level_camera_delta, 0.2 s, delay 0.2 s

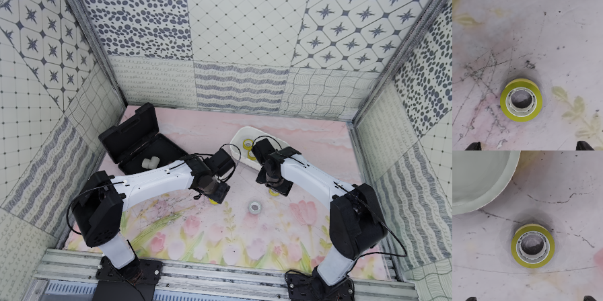R 188 796 405, 18 96 22, 85 -4 -52, 65. L -31 787 375, 15 96 25, 86 0 -51, 67. Camera 886, 1 82 57, 100 -1 0

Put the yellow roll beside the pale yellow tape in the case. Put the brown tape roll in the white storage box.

R512558517502500502501 L505566513500500499501
